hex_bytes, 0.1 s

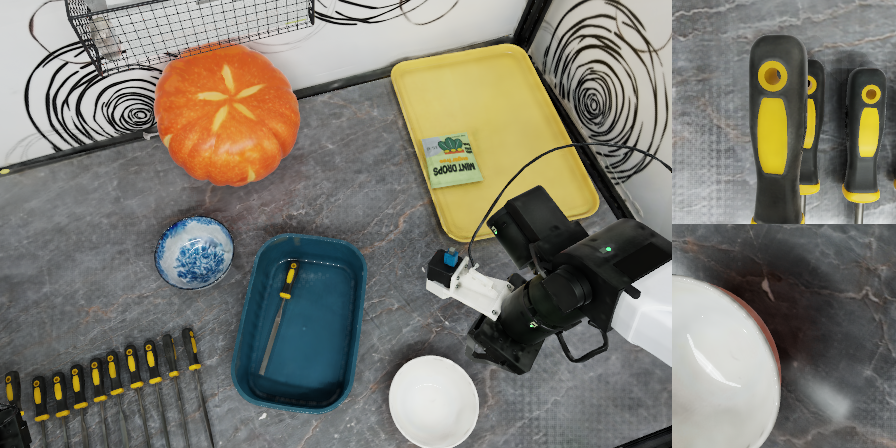R 177 633 134, -29 95 -11, 58 26 77, 26. L -412 695 38, -12 95 31, 94 0 34, 5. Camera 754, 0 90 43, 100 0 0

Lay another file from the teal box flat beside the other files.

800800800800800800B2C7E67CD8358057F77F3FFF
